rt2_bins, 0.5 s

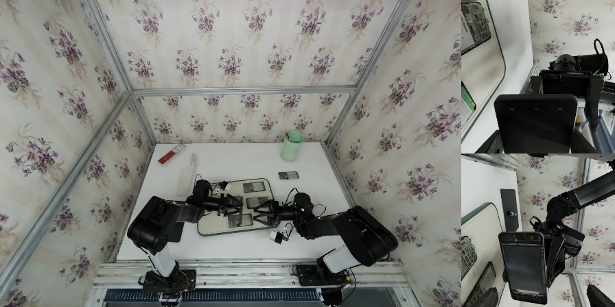R 202 -50 152, 3 100 -6, 1 6 100, 76. L 247 19 127, -9 -98 -16, -6 -16 99, 57. Camera -123 60 899, 67 -2 -75, -4 -100 -1

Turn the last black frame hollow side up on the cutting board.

0 126 129 127 129 109 137 42 128 122 130 113 125 123 110
